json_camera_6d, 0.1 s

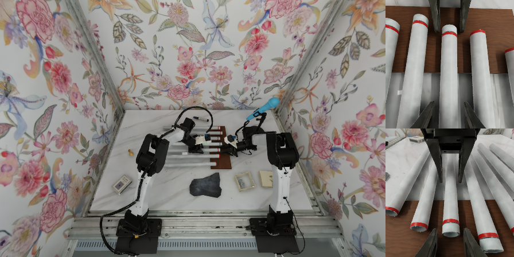R 174 129 1010, -94 23 27, 0 -76 65, 32. L 54 128 1008, 63 51 59, 0 76 -65, 36. Camera 887, 0 -63 -77
{"right": {"position": [0.174, 0.129, 1.010], "rotation": [-0.351, -0.611, -0.710, 0.004, -0.758, 0.652], "gripper": 0.032}, "left": {"position": [0.054, 0.128, 1.008], "rotation": [0.777, -0.413, -0.475, 0.004, 0.757, -0.653], "gripper": 0.036}}

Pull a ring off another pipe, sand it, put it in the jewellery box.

{"right": {"position": [0.174, 0.126, 1.008], "rotation": [-0.350, -0.602, -0.718, 0.002, -0.767, 0.642], "gripper": 0.029}, "left": {"position": [0.054, 0.128, 1.008], "rotation": [0.777, -0.413, -0.475, 0.004, 0.757, -0.653], "gripper": 0.000}}
